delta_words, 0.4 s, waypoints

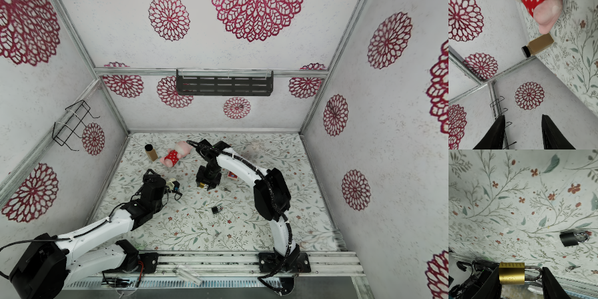R -87 745 414, -35 93 -12, 92 32 -22, 41. L -321 694 437, -41 26 88, -30 87 -39, 39. Camera 878, 1 76 65, 100 -1 0

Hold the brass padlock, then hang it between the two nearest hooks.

R left 7 up 16 away 14 tipnear 3 cw 8 tipleft 5 close 41 L right 66 down 5 near 14 cw 13 open 1
